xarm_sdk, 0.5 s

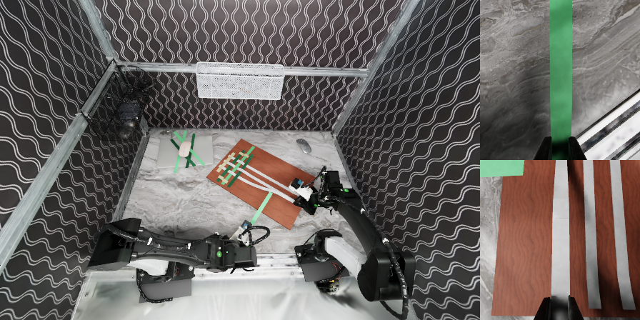R 195 -243 90, 36 43 -83, 76 -65 -2, 14. L 51 29 71, 42 -35 -84, -65 -76 -1, 14. Camera -142 83 885, 59 -11 -80, -12 -99 4
right.set_servo_cartesian([194.9, -243.3, 90.2, -178.9, -34.2, 48.6])
right.set_gripper_position(126)
left.set_servo_cartesian([51.0, 29.4, 70.6, -179.6, -33.2, -40.8])
left.set_gripper_position(129)

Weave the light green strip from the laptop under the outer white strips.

right.set_gripper_position(83)
left.set_servo_cartesian([75.2, 9.1, 39.0, -179.7, -24.0, -41.0])
left.set_gripper_position(64)
